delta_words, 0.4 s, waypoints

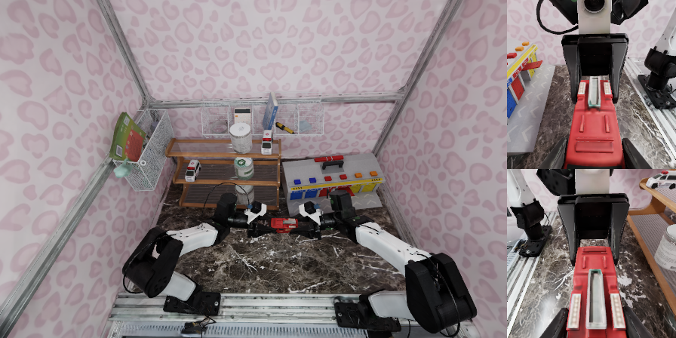R 111 716 364, -95 30 6, 7 4 100, 41. L 35 716 370, 99 16 -7, -6 -3 -100, 42. Camera 898, -4 74 67, 100 5 0

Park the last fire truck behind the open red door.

R close 41 L right 0 open 25
